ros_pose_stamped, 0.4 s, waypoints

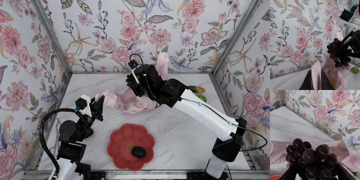R 352 37 350, 82 27 -51, 47 -82 32, 69. L 261 208 335, 87 -43 25, -45 -89 2, 17. Camera -135 59 868, 64 0 -77, 0 -100 0
right_pose: {position: {x: 0.3519, y: 0.0366, z: 0.3501}, orientation: {x: 0.817, y: 0.299, z: 0.493, w: 0.018}}
right_gripper: {position: 0.0689}
left_pose: {position: {x: 0.2613, y: 0.2084, z: 0.3348}, orientation: {x: 0.598, y: -0.134, z: 0.767, w: 0.190}}
left_gripper: {position: 0.0167}

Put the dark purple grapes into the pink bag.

right_pose: {position: {x: 0.3794, y: 0.0395, z: 0.3864}, orientation: {x: 0.800, y: 0.237, z: 0.550, w: -0.029}}
right_gripper: {position: 0.0620}
left_pose: {position: {x: 0.2613, y: 0.2085, z: 0.3349}, orientation: {x: 0.598, y: -0.134, z: 0.767, w: 0.190}}
left_gripper: {position: 0.0000}
